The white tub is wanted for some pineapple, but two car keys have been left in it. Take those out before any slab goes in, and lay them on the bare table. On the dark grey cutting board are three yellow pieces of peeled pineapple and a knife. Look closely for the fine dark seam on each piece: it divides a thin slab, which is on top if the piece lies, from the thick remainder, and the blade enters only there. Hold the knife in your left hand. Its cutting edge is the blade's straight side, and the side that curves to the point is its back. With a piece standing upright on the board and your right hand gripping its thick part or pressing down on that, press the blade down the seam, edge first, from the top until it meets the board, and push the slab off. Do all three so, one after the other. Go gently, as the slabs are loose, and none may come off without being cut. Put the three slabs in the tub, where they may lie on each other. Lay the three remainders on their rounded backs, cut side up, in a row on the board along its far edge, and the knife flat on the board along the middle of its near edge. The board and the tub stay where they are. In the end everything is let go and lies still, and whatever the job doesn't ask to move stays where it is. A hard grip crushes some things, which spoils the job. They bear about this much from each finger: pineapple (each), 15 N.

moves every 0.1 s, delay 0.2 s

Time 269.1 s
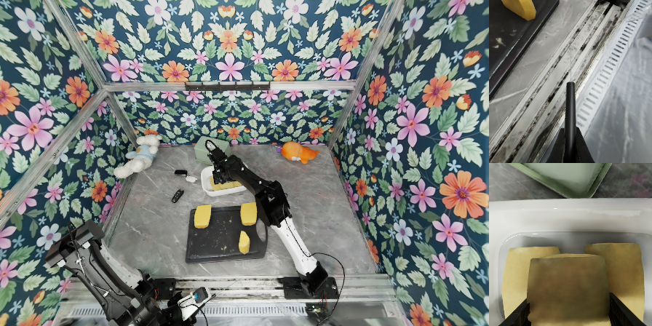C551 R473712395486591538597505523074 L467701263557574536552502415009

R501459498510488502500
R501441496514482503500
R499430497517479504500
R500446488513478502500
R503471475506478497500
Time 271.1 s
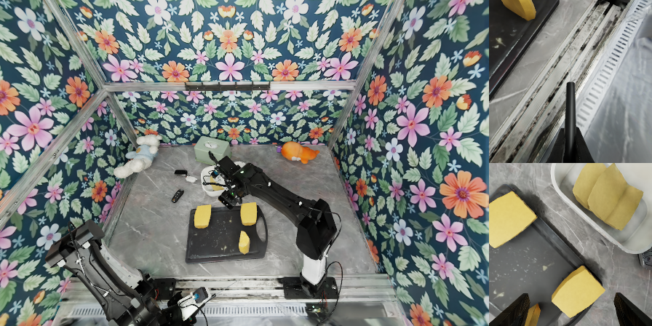C551 R487684349482595527559489580083 L467701263557574536552502415009

R517515444489483486500
R518514445489484486500
R518513448490485487500
R518514453490486487500
R517513460491488488500
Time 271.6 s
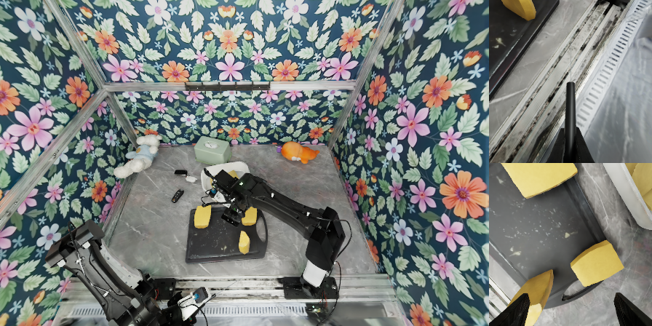C551 R490684332488598517543489589083 L467701263557574536552502415009

R515514466492490489500
R514515470492491489500
R513514473492492489500
R512513477493493490500
R512513480493494491500
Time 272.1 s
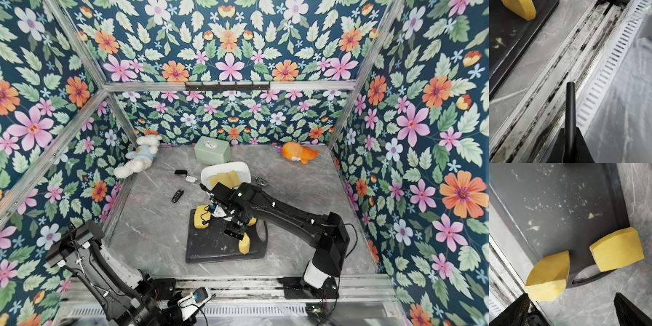C551 R493685321495599511532491594083 L467701263557574536552501415009

R512513481493494491500
R512513481494495491500
R511513480494494491500
R511513481494495492500
R510511485494496493500
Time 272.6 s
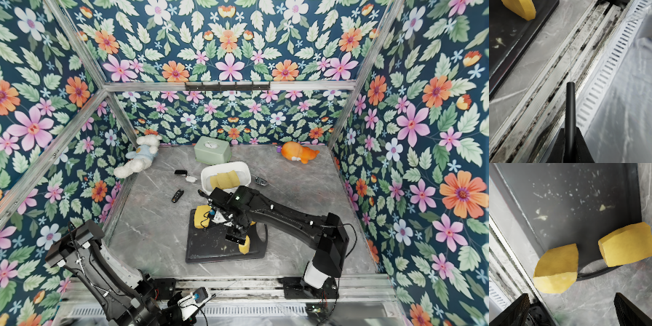C551 R495686316499600508527492596083 L467701263557574536552501415009

R510510489495497493500
R508509490495497494500
R508509490495497494500
R507509491496497495500
R506509492496497495500
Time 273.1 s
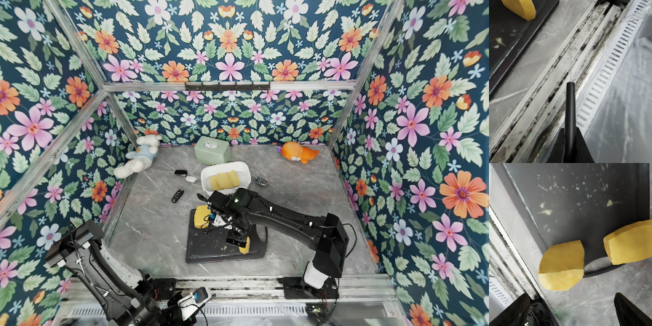C551 R496687314501600507525493596083 L467701263557574536552501415009

R505508494497498496500
R502505496498499497500
R500504498
R499504499
R499503500
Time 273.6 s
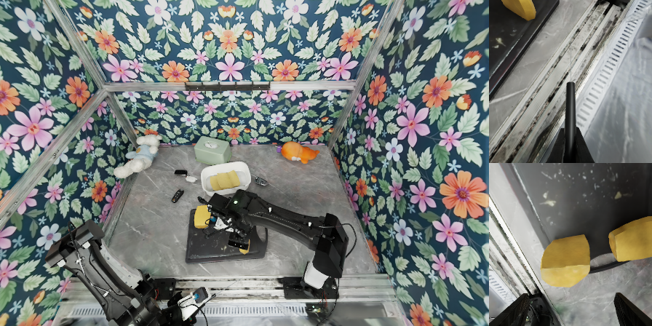C551 R497688312505600505522494597083 L467701263557574536552501415009

hold
hold
R499514499498502495500
R500525498497502490500
R500533498496503487500
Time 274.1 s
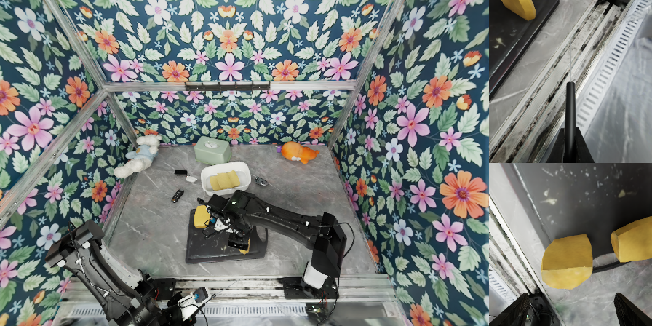C551 R497690312507600504522495597083 L467701263557574536552501415009

R501523498498503490500
R502517500499503493500
R501513502499502494500
R501515502499502494500
R501515502498502493500
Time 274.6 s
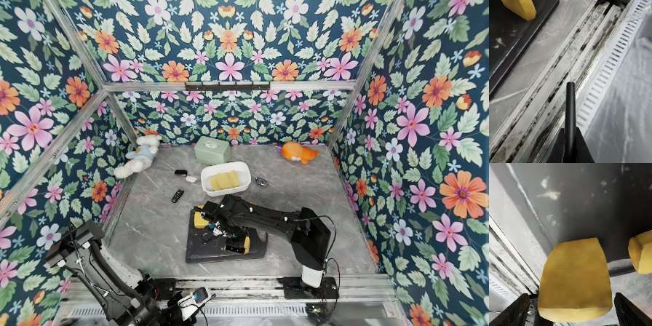C551 R497700311520598497522498597083 L467701263557574536552501415009

R501511502499502495500
R500508503500502496500
R500506503500501497500
R500506504500501497500
R499506504500501497500
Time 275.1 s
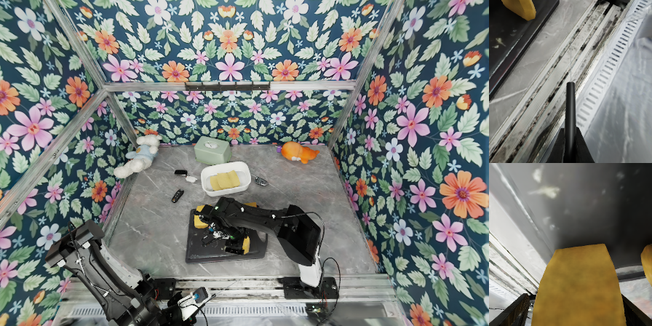C551 R498706310527596494522500597083 L467701263557574536552501415009

R499504504
R499501504
R498498505
R498497505
R498497505
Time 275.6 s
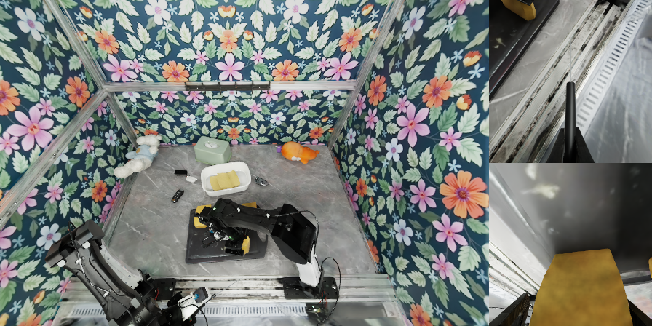C551 R498708310531595492522501597083 L467701263557574536552501415009

R498497505
R499498504
R500499503
hold
R500498503501502499495
R500497504501503499495
R501498503501502499495
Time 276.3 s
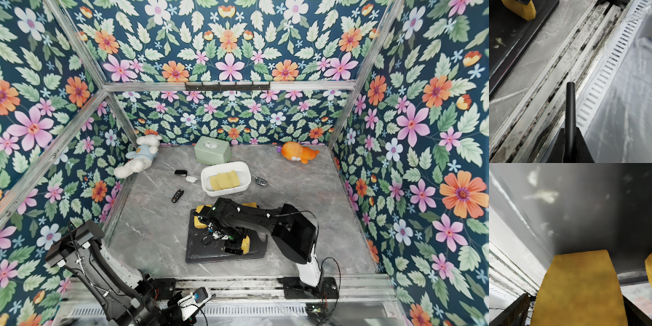C551 R497708311529595493523501597082 L467701263557574536552501415009

R504499501500502498495
R505499500500501498495
R505500500499501498495
R504500500499501498495
R504500499499500498495
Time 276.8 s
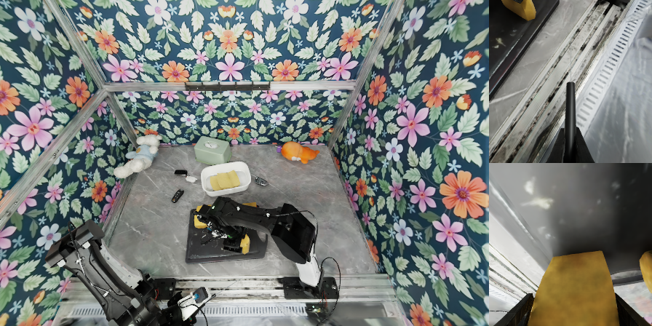C551 R497707312529596493524499597072 L467701263557574536552501415009

R502500499499500499495
R502500499499500499495
R502500499499500499495
R502500499499500499495
R502500499
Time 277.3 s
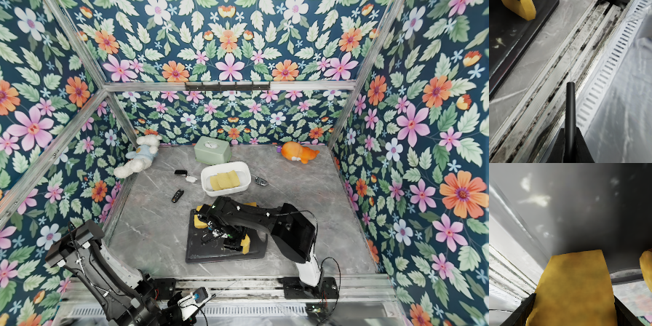C551 R497707312530595493525499597066 L467701263557574536552501415009

R502500499
R502500499
R502500499
hold
hold
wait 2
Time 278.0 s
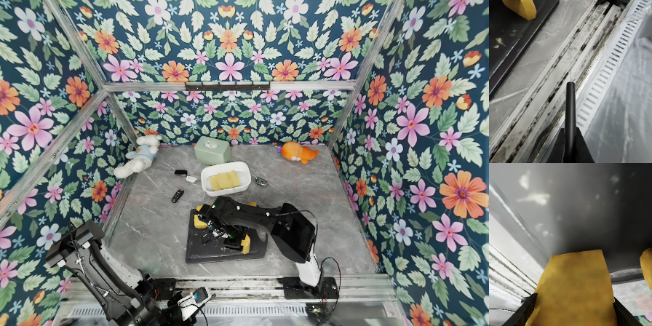C551 R497707312530595493525500597064 L467701263557574536552501415009

hold
R500484500505503506500
R499468500510506512500
R497460503515509517500
R492454507519511522500
R488463513521513522500
R484475517521514521500
R479485521522514521500
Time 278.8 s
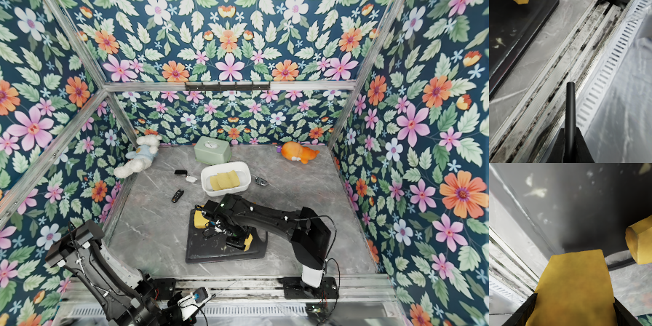C551 R499697312518598500534494594064 L467701263557574536552501415009

R475487523523515522500
R472486526525515524500
R469483528526516526500
R468483530526516527500
R467481531527517528500
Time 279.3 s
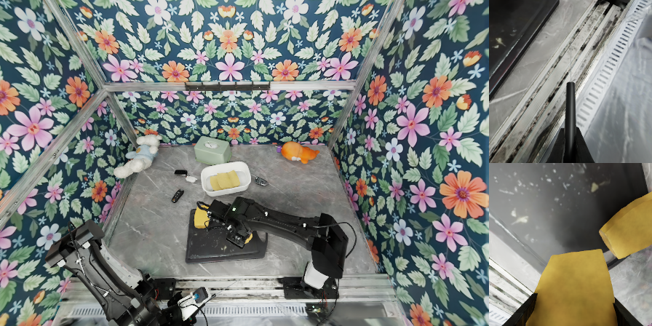C551 R497695317506598517551483585064 L467701263557574536552501415009

R466480531527517528500
R465478532528517529500
R464475533528517530500
R465473534529518530500
R465469534530518531500
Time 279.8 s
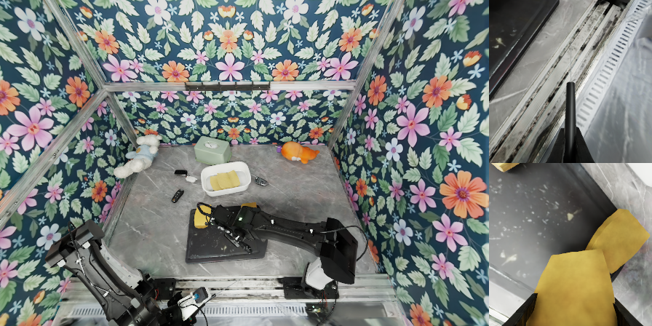C551 R493698324494592539569475568064 L467701263557574536552501415009

R464467534530518532500
R465465534530518533500
R465462535531519533500
R466462535531519534500
R466463534531520533500
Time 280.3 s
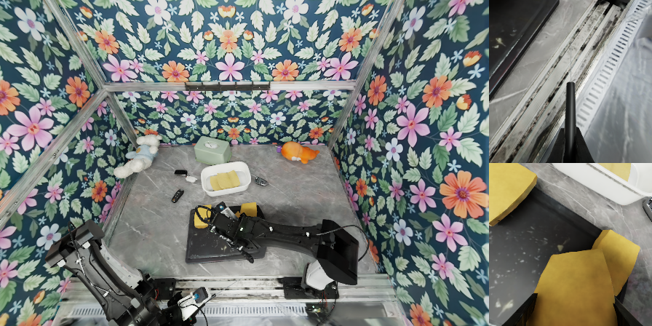C551 R489699330489580558582475551064 L467701263557574536552501415009

R468468533530520533500
R469470532530520532500
R472474530530520533500
R473476529530520534500
R477486523528518533500
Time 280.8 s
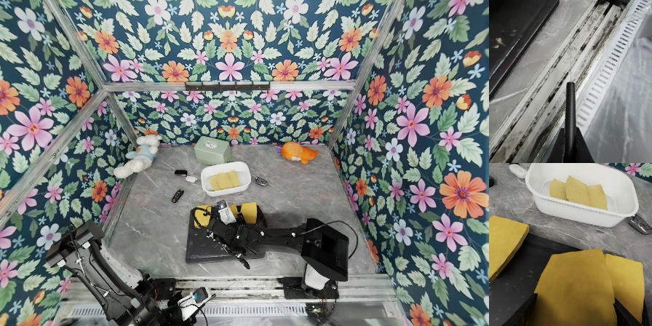C551 R483700338487561578593481530064 L467701263557574536552501415009

R481492518525515530500
R484492513522513528500
R485486511520511527500
R485478508517509525500
R488482505513506521500
